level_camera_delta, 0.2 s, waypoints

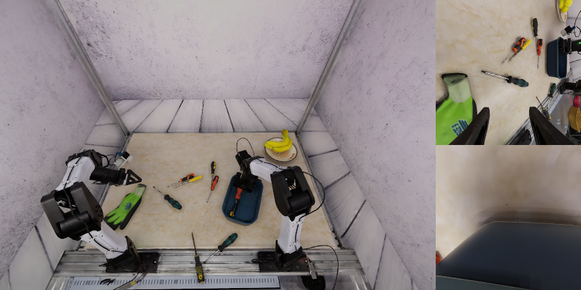R 115 869 457, -15 99 4, 93 16 -35, 43. L -380 732 427, 64 74 22, 77 -59 -25, 51. Camera 889, 0 75 66, 100 1 0

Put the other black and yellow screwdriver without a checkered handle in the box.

R499462500501500501500 L500500500500500500501
